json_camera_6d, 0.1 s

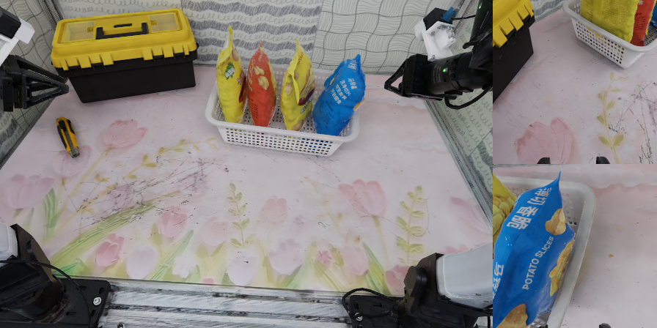R 300 -157 585, -28 -10 95, 96 5 29, 30. L -355 -150 555, 71 -11 70, 60 62 -51, 31. Camera 556, 2 -63 -77
{"right": {"position": [0.300, -0.157, 0.585], "rotation": [0.082, -0.993, -0.083, 0.956, 0.055, 0.289], "gripper": 0.030}, "left": {"position": [-0.355, -0.150, 0.555], "rotation": [0.375, -0.781, -0.500, 0.598, 0.616, -0.513], "gripper": 0.031}}

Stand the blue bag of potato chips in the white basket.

{"right": {"position": [0.310, -0.167, 0.548], "rotation": [-0.116, -0.957, -0.266, 0.886, -0.220, 0.408], "gripper": 0.030}, "left": {"position": [-0.355, -0.150, 0.555], "rotation": [0.375, -0.781, -0.500, 0.598, 0.615, -0.514], "gripper": 0.031}}
